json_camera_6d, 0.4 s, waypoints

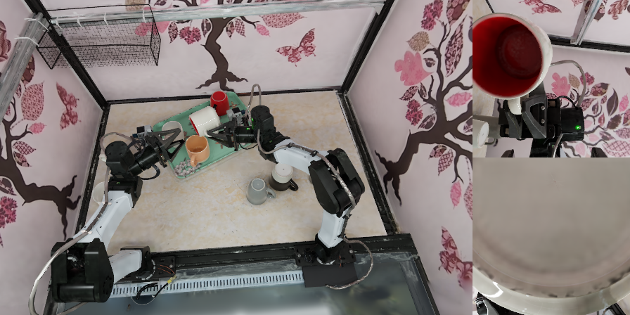R -81 -78 874, -98 -2 18, 13 58 80, 13. L -183 -62 817, 75 -56 35, -5 -58 -81, 46. Camera 956, -2 -49 -87
{"right": {"position": [-0.081, -0.078, 0.874], "rotation": [0.118, -0.813, 0.571, 0.131, 0.582, 0.802], "gripper": 0.013}, "left": {"position": [-0.183, -0.062, 0.817], "rotation": [-0.655, -0.596, 0.465, -0.053, -0.578, -0.814], "gripper": 0.046}}

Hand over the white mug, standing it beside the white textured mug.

{"right": {"position": [-0.078, -0.085, 0.830], "rotation": [0.059, -0.859, 0.509, 0.039, 0.511, 0.859], "gripper": 0.000}, "left": {"position": [-0.186, -0.078, 0.787], "rotation": [-0.676, -0.615, 0.406, -0.101, -0.469, -0.877], "gripper": 0.046}}
